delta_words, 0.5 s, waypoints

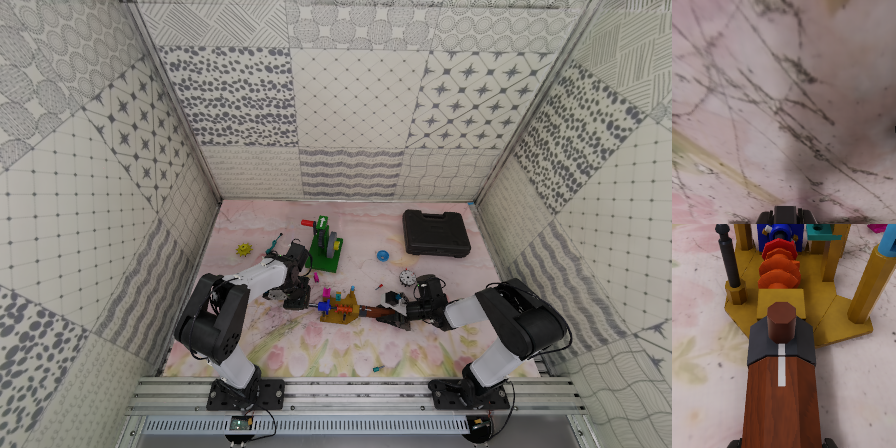R 159 865 337, -86 49 11, 12 0 99, 32. L -87 855 364, 26 97 -2, 12 -1 99, 14. Camera 888, 1 77 64, 100 -2 0

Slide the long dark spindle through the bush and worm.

R right 0 tipaway 0 close 32 L right 18 away 1 tipnear 1 close 14
